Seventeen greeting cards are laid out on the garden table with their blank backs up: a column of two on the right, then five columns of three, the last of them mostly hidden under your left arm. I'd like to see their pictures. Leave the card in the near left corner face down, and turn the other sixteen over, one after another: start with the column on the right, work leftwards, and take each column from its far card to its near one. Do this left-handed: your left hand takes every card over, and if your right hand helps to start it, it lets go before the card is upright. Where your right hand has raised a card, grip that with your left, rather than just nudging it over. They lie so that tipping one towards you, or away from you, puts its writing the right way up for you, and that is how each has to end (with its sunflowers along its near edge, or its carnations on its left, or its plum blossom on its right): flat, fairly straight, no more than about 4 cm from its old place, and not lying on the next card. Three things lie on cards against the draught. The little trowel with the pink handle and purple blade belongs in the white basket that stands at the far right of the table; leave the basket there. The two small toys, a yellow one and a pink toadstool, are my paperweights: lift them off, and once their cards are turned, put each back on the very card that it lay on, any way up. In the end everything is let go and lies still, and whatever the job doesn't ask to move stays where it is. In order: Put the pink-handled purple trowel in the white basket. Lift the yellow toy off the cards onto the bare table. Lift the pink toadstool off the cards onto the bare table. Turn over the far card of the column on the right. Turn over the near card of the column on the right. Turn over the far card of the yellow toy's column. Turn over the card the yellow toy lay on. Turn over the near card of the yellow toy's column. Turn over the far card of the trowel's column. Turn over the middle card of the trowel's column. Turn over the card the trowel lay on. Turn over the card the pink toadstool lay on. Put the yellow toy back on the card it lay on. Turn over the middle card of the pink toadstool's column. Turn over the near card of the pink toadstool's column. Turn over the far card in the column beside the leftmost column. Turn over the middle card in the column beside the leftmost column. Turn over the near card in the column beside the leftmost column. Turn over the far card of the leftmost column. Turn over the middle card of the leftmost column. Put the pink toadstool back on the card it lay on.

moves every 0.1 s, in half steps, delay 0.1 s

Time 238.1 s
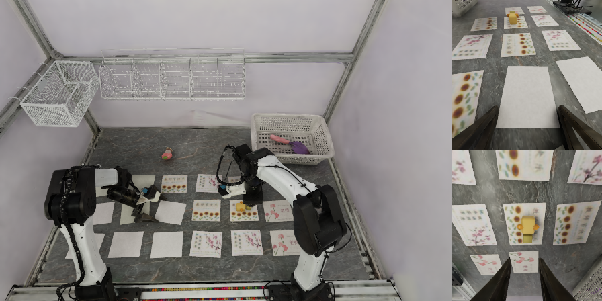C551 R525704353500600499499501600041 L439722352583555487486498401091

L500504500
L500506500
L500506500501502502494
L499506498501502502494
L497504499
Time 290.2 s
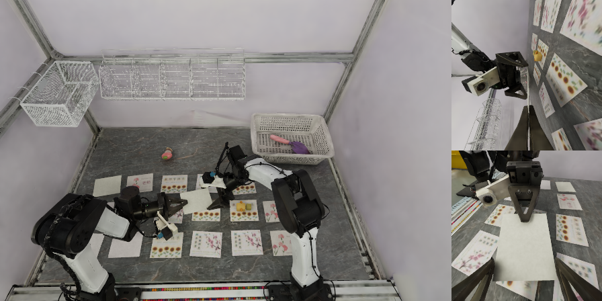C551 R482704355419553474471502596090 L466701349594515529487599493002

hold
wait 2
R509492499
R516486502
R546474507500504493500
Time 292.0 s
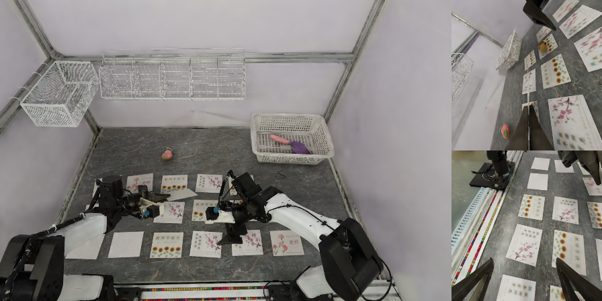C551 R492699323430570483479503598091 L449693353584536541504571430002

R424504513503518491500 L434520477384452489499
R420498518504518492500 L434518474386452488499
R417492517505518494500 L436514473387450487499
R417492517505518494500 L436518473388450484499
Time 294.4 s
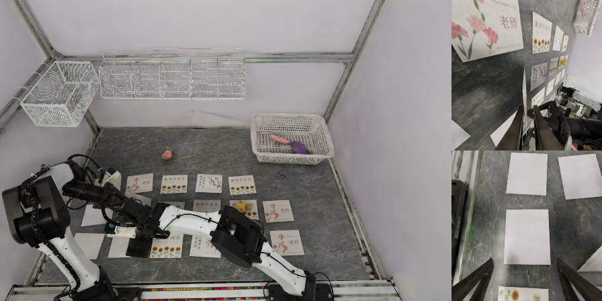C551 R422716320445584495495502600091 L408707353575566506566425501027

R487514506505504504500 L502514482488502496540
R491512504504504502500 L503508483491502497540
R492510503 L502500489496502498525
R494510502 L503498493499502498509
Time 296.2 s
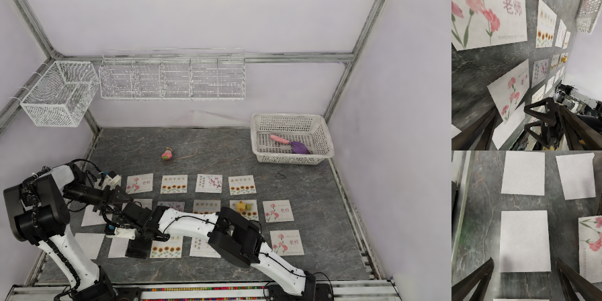C551 R420720320444583498497500600091 L408709350577564502564423505091

R500508500 L462476504
R500508500 L466464504
R502508499 L478462500
R502506499 L486466497
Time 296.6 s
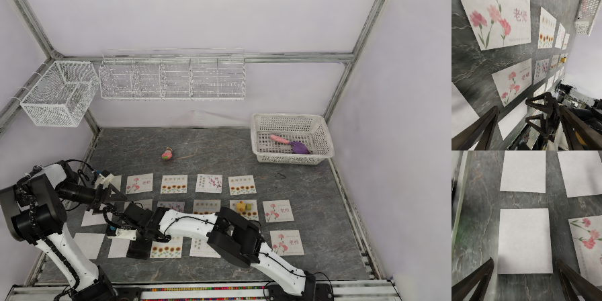C551 R420721320444583498497500600091 L402707350576565503564424505091

R503506501 L493476497
R504504499 L497484499
R504504499 L497488502
R503504498 L493490504
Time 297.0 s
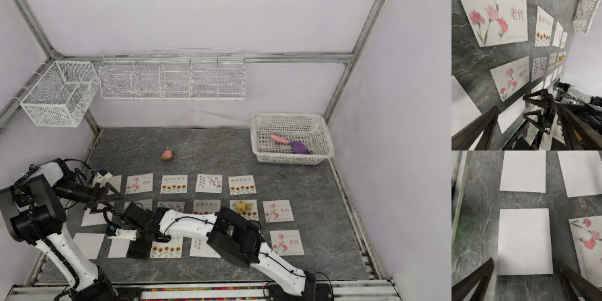C551 R420722320444583498497500600091 L402704349577564502564423505091

L495490506
L495490506
L495492506
L497496502
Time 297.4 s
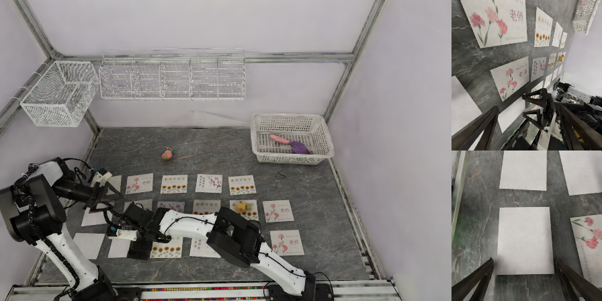C551 R421722320444583498497500600091 L401704350577564502564423505091

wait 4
R498498501
R498500501
hold
R498502501
hold
R498504501
R498506501
R498506501
R498510501
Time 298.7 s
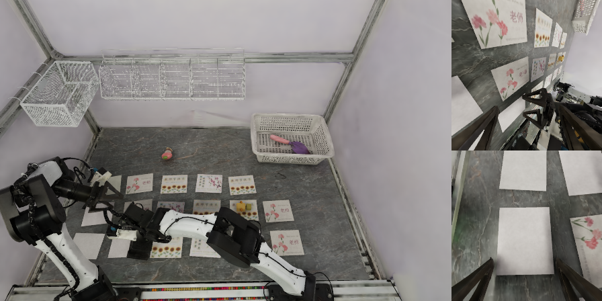C551 R420722320444583498497500600091 L401703350577564502564423504091

R500514500
R500514500
R500514500
R500512500
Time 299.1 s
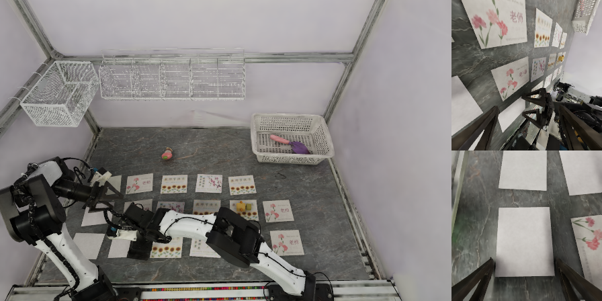C551 R420723320444583498497500600091 L401703350577564502564423504091

R502510499
R502508499
R502508499
R502506499
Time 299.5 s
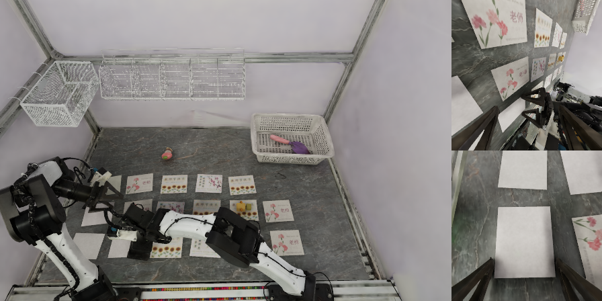C551 R420723320444583498497500600091 L401703350577564502564423504091

R502506499
R502506499
R502506499
R503506501
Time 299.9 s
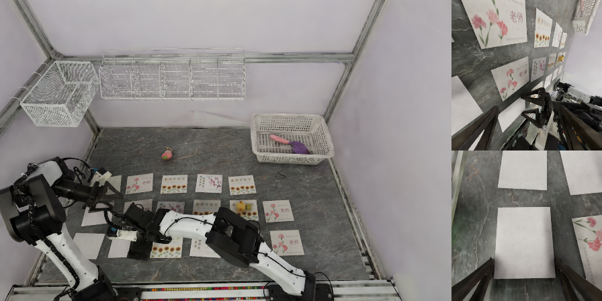C551 R420723320443582498497500600091 L401703350577564502564423504091

R503506501
R503506501
R503506501
R503504501
R503504501
R504506499499500498494
R504506499499500498494
R504492502
R504480502
R504448502
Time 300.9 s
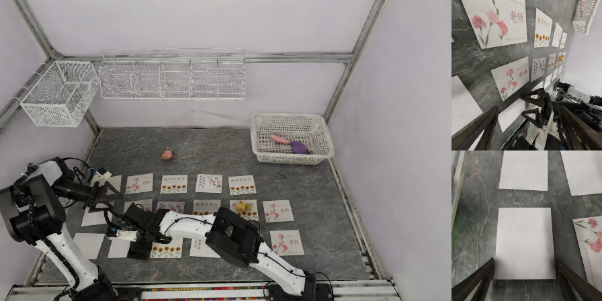C551 R420723320443582498496500600088 L401703350577564502564423504091

R503416501
R507388507
R513366515503500505500
R547374538503496508500 L498496501508502502481
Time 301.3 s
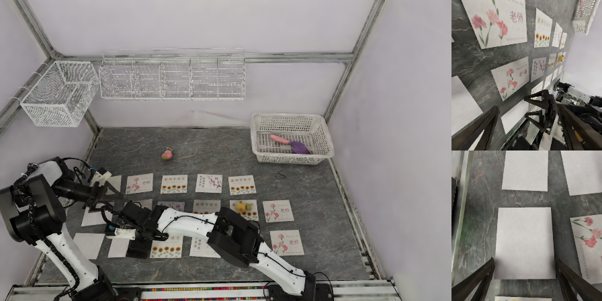C551 R421719319447585496497502600088 L401703350577564502564423504091

R577376557503492512500 L497494502519506504481
R612390586504488517500 L504494502542514508489
R631410600505484518500 L514496503560522510500
R634428595507480517500 L526496506576530512500
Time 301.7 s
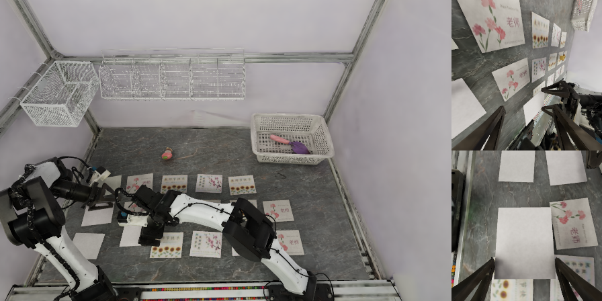C551 R435711329449586494496504600088 L401702349575566506567426494072

R629438587507474517500 L531496518587534511500
R626438579508472519500 L536496524594538511500
R627436576506470520500 L540496526597540511500
R627438573506470520500 L545496527600542512500
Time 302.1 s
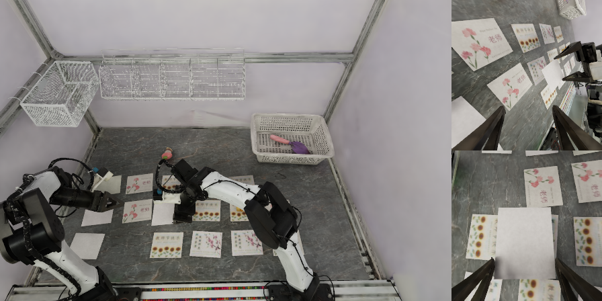C551 R462710349448585491491505599088 L405701348572566522567443453072

R621438568507470517500 L548494528603544512500
R592440544507472517500 L551492528604546511500
R561440526508474516500 L552490530607546512500
R526446506507478514500 L559488530607546512500
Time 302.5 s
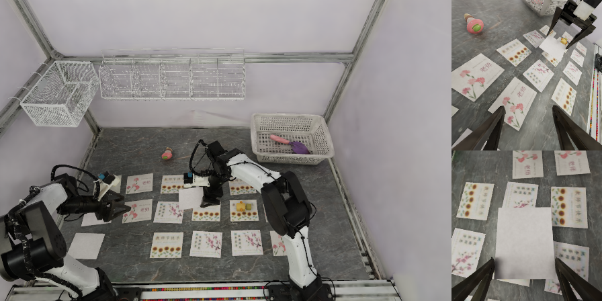C551 R481708362445583488485504599088 L412701349574558535556476421072

R502452492506482513500 L561486529607546512500
R492458488502488511500 L565484528609546511500
R491462494502492511500 L564482527610546510500
R491462497504494509500 L569482523610546510500
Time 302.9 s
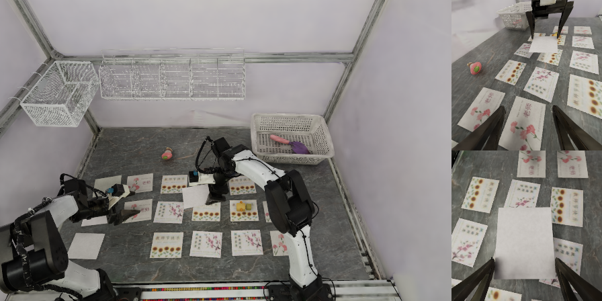C551 R482706361445582485479503598088 L421702350578547542540514410072

R491462497504496509500 L572480524610546510500
R493468497503498508500 L575478522612546509500
R496472498502498506500 L577476520614546507500
R497474499503500505500 L577480518614544507500
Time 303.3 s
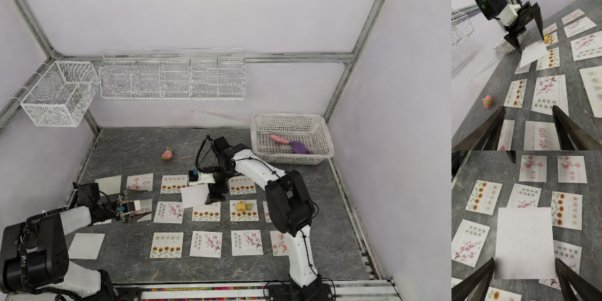C551 R482705361443581484477503597088 L432702351585531543519558420072

R498478501 L581484515613544506500
R498484501 L581478513613542506500
R500492500 L583472512615542506500
L579470509604536504500
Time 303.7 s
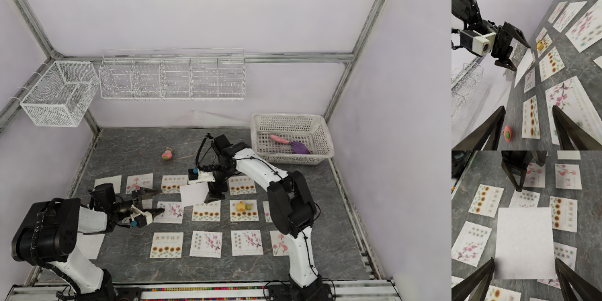C551 R481701361442580485477501597088 L444703353593515534503588453072

R500504500 L578474508589530503500
R500506500 L577476513564518502500
R502506499 L577480518546510500500
R502506499 L562488516526502499477
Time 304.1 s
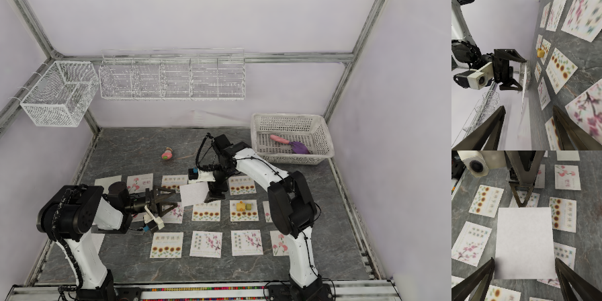C551 R481701361441580485477501597088 L458700354597506522496600491072

R502504499 L546498517513498498477
R502504499 L525502515506496498488
R502504499 L512504511
R502504499 L507506507
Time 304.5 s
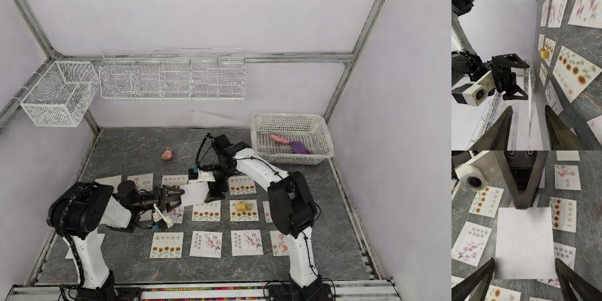C551 R481701361441580485477501597088 L463699355597504522496600498050

R502504499 L507508503
R502504499 L507508503
R502504499 L507508503
R502504499 L507506500
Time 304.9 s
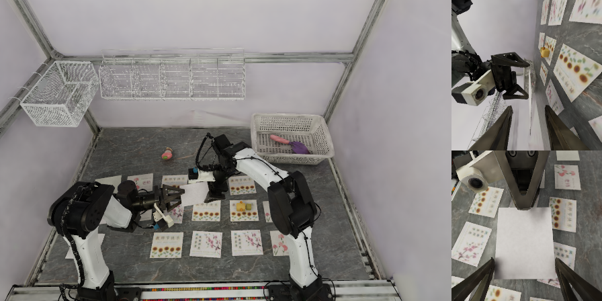C551 R481701361441580485477501597088 L463699356597504523496600498050

R502504499 L504502499
hold
hold
hold
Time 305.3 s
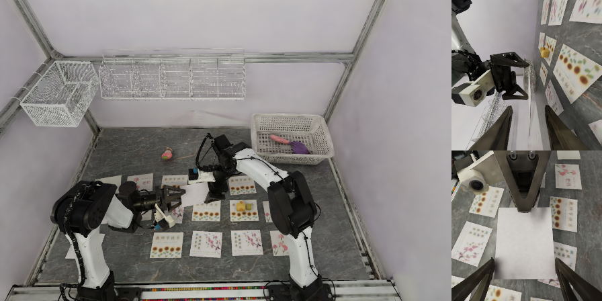C551 R481701361442580485477502597088 L464700356597504523497600498050

hold
L500502500498500501460
L500502500498500501460
L500502500498500501469
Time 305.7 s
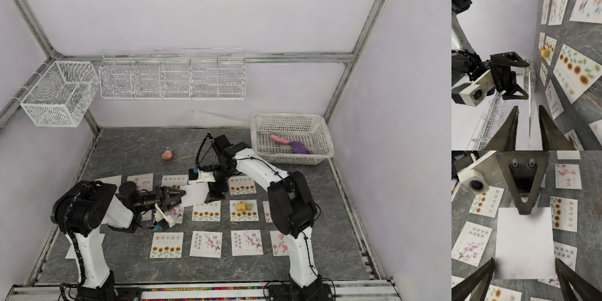C551 R481702361442580485477502597088 L464700356597504523497600498010

L500502500498500501490
hold
hold
hold
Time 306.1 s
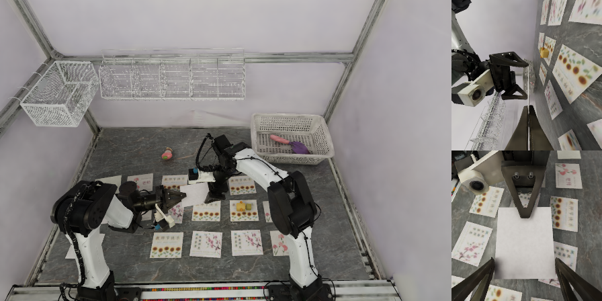C551 R481702361442580485477502597088 L464700356597504523496600497002

R498500501500498500504
hold
hold
L500496500
